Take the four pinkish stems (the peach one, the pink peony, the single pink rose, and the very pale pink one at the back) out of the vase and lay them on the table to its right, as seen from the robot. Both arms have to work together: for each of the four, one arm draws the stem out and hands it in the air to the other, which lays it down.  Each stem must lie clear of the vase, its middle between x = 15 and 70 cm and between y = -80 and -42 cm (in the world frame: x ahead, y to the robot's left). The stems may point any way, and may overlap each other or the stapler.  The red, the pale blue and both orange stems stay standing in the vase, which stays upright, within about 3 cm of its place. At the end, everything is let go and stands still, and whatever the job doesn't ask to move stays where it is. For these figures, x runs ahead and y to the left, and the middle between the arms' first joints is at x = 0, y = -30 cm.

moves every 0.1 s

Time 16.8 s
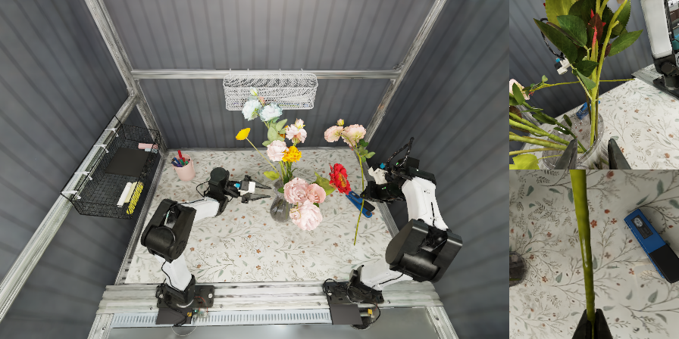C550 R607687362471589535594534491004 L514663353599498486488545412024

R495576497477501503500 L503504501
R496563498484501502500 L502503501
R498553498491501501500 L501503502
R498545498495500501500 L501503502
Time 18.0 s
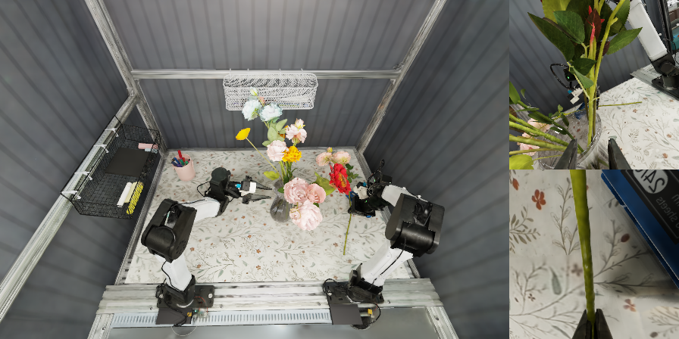C550 R607719363471593523593533485008 L514664353599499485487544411024

R494510492495499502521
R493510491495499502513
R493510489494499503500
R493509489494499502500
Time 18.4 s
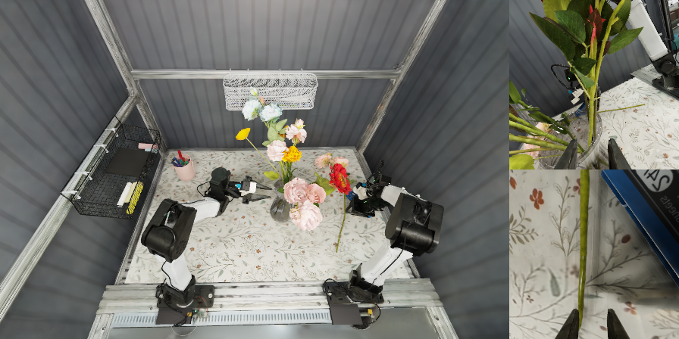C550 R607720363470593523593533485024 L515664353599499486488544411024

R495506492496500502500
R498495494
R501486495
R503465495500500501505
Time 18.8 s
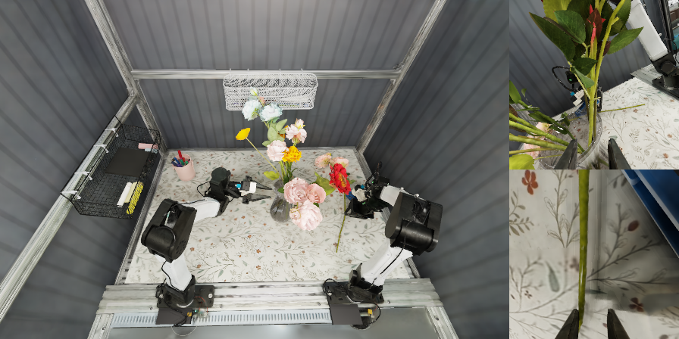C550 R605721360468593518592535484025 L515664353599499486488544411024

R506444497503499500505
R491436498516495502509
R473438495528491504506
R455454489535486508508
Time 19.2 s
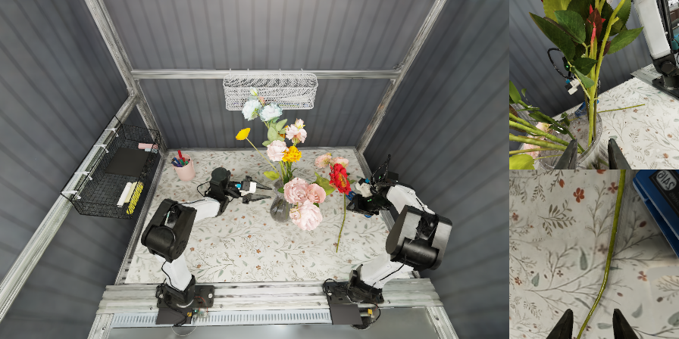C550 R604707359468591527593535491034 L515664353599499486488544411024

R448466492539484510505
R452470502543482511500
R458468509547481511500
R466463512549481510500
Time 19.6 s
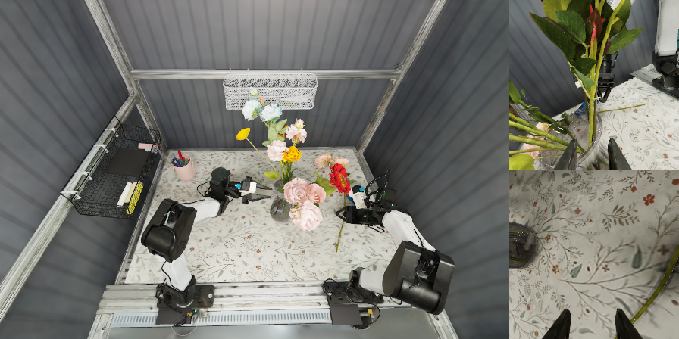C550 R587702352453572550588544519039 L515664353599499486488544411024

R471460511551480510500
R472455506552480509500
R472452501553479509500
R465441486553479507500
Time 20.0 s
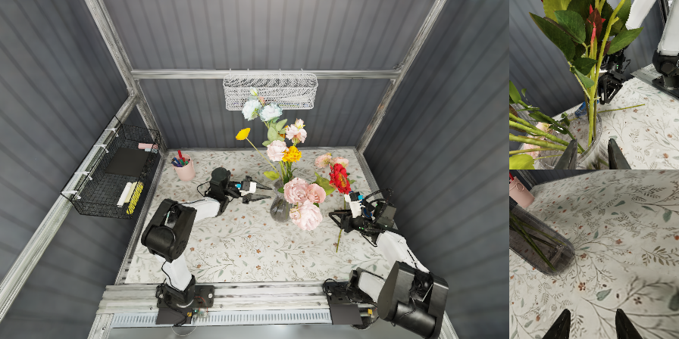C550 R579698351439546564579541546039 L515664353599499486488544411024

R460431474553478506500
R459428467549480504500
R460432465543481504500
R469448472531485503500
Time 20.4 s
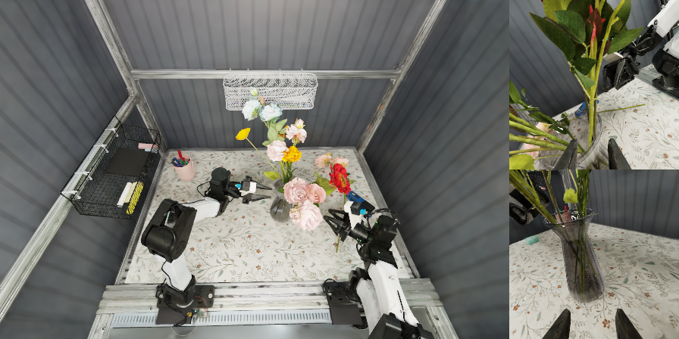C550 R565680341425509565566512574039 L515664353599499486488544411024

R479460479522489503500
R490472489514494502500
R495480493510496501500
R498486496507498500500
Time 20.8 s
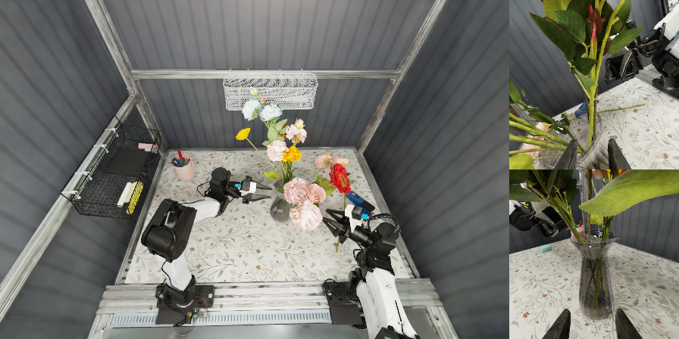C550 R562674338421500561561505579039 L515664353599499486488544411024

R498489497506498499500
R499491497505499499500
R499492498505499499500
R500493498504500499500
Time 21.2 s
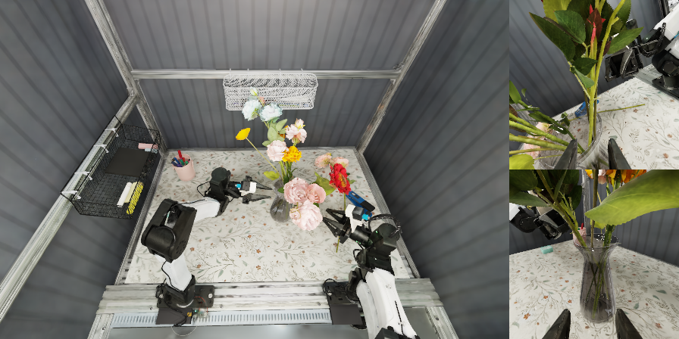C550 R561673337420499560560503580039 L515664353599499486488544411024

R500495499503500499500
R500497499
hold
hold
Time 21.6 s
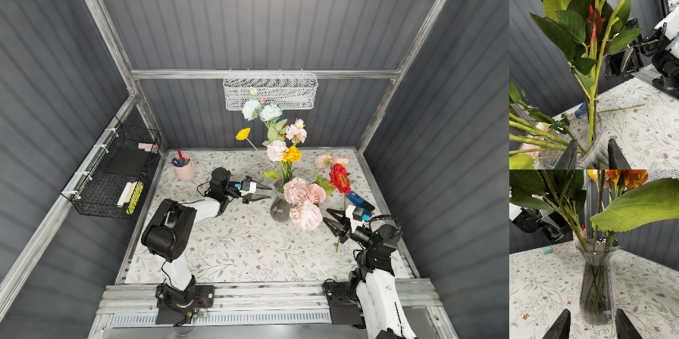C550 R561672337420498559559501580039 L515664353599499486488544411024

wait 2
L508499499
L517498498
L529496496501500500500
L536495497
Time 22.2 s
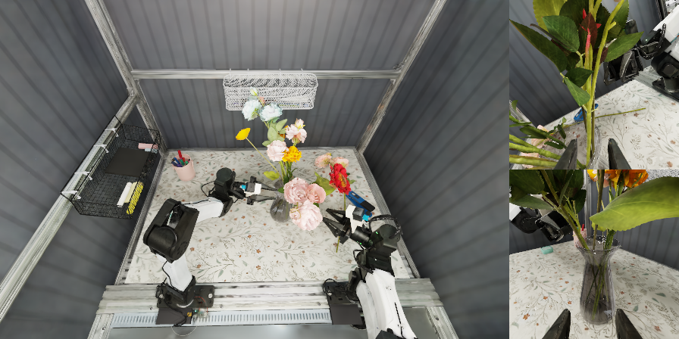C550 R561672337420498559559502580039 L520663351599498483486546412024

L537497499
L535500502499497501500
L526503504498497501500
L518504505497497501500
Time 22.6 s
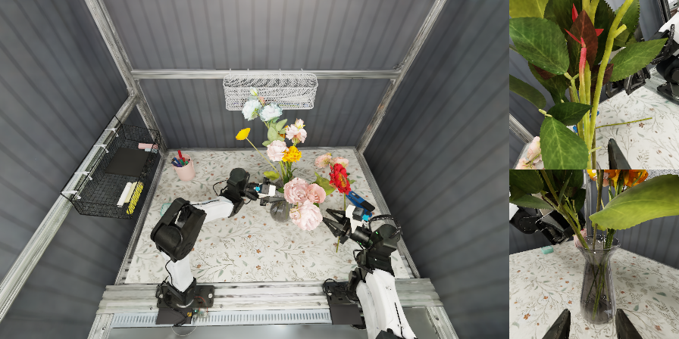C550 R561672337420498559559502580039 L531662349598498483486547413024

L509503506497497501500
L504502506498497501500
L502500505498498501495
L502500503498499501495
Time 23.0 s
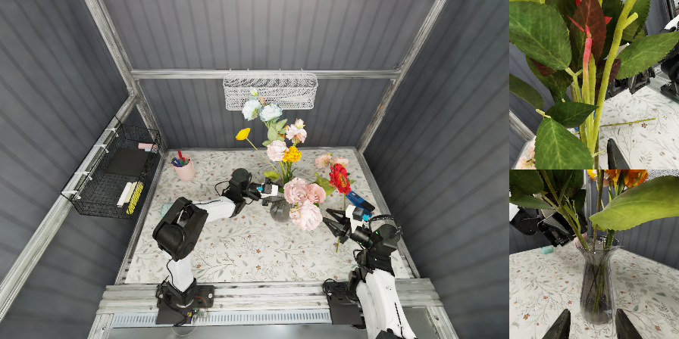C550 R561672337420498559559502580039 L532663350599498484487547413021

L501500503498499501490
L501501502498499501490
L501501502499499501492
L501501501499499501494
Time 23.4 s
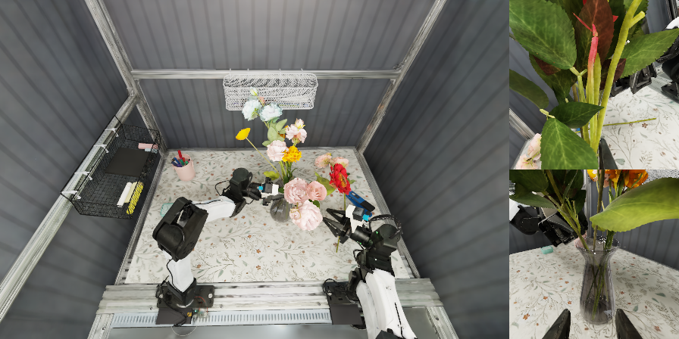C550 R561672337420498559559501580039 L533663350599498485487546412009

L500501501499500501495
L500501500499500500495
L500501500499500500495
hold
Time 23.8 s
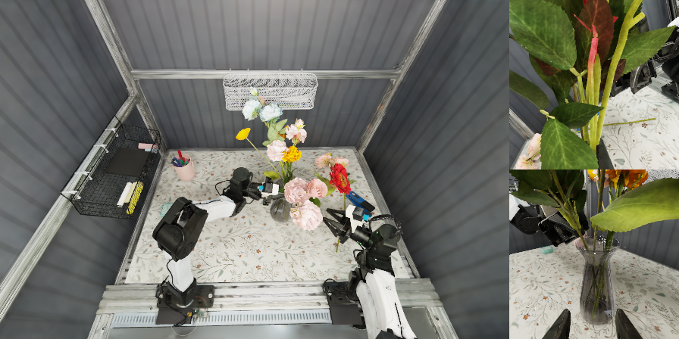C550 R561672337420498559559501580039 L533663350599499485487546412004

hold
hold
L500501500500500500505
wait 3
L497494499
L495488497499500499500
L491477494499501498500
L487466491499502496500
L486461489500502496500
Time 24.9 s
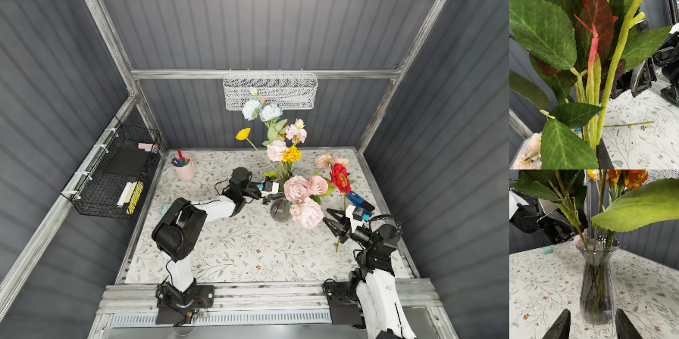C550 R561672337420498559559501580039 L533661350599498485487543411004

L486460488501503496500
L488468490503502496500
L490477492503502497500
L492483494503502498500
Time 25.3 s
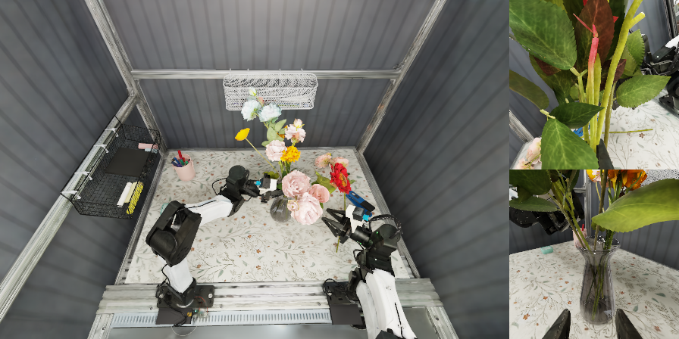C550 R561672337420498559559501580039 L531655349599496485488541410004

L492484495504502498500
L493484494505502498500
L493484494505502497500
L494485495505501498500
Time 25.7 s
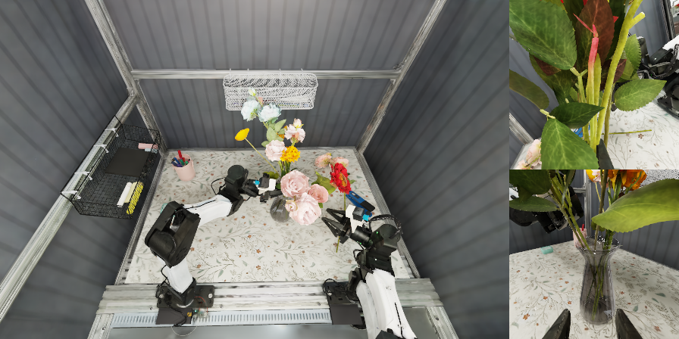C550 R561672337420498559559501580039 L530653348598495483487542410004

L495488497504501498500
L497493499
L499498501
hold
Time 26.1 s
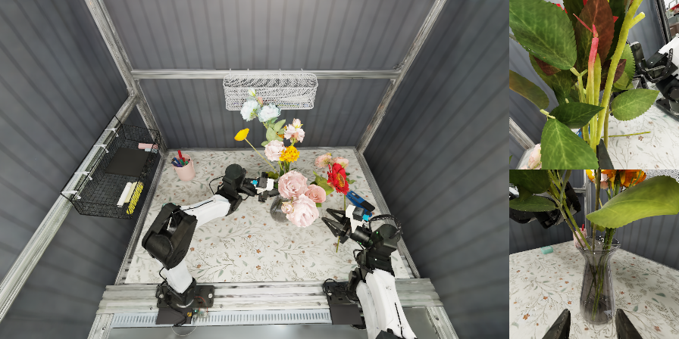C550 R561672337420498559559501580039 L529651347598495482486544411004

hold
hold
hold
hold
hold
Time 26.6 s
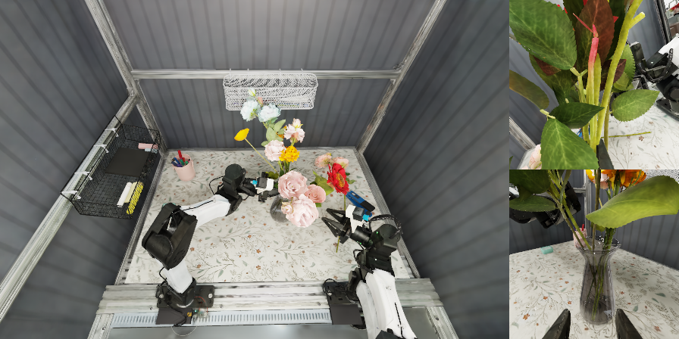C550 R561672337420498559559501580039 L529651347598494482486545412004

L501500502
L501501502
L501501501
L501502501
L501502501
L501502501
L501502501
L501502501
L501502501
R507493505501502498500 L499494499499500499500
R514486510502503496500 L497486497
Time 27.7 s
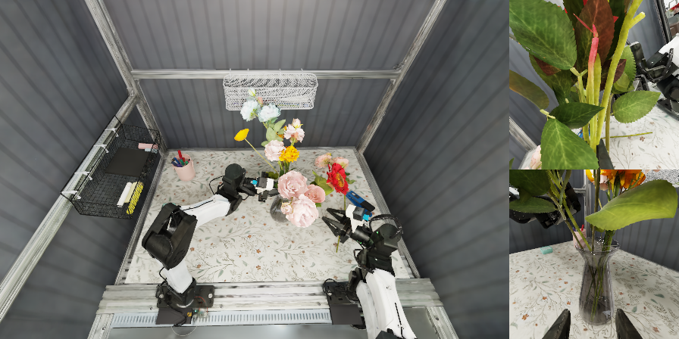C550 R562670338420498560560499580039 L529650347598494482486545412004

R530472519504507491500 L494468493498501497500
R540466525503509488500 L491450488498501495500
R545461528503509486500 L490433483499501495500
R544464527503508486500 L490423479500501496500
